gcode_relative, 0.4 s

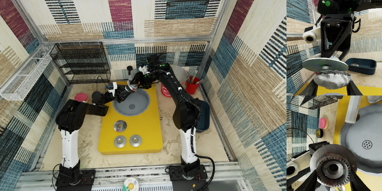R 438 -35 263, 21 74 -64, 13 -67 -73, 53. L 425 8 237, 20 -94 26, -96 -24 -16, 45. Camera -147 -75 853, 64 -1 -77, -4 -100 -2

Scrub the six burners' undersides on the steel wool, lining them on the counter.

T1 G91 G1 X-15.8 Y22.5 Z20.5 A0.0 B0.0 C0.0 S27.4
T2 G91 G1 X1.4 Y2.5 Z0.6 A0.0 B-0.1 C0.4 S40.5
